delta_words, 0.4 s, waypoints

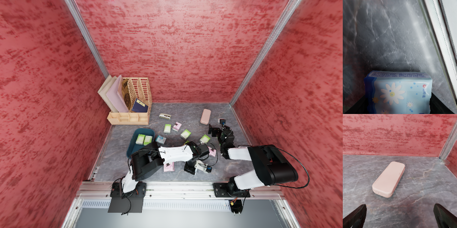R 348 679 445, 7 27 96, 100 -8 -5, 90. L 146 770 174, 18 98 -12, -42 -3 -90, 66. Camera 797, 1 77 63, 100 -1 0

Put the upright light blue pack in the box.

R right 0 L left 43 up 81 away 15 tipaway 1 ccw 3 tipright 2 close 3
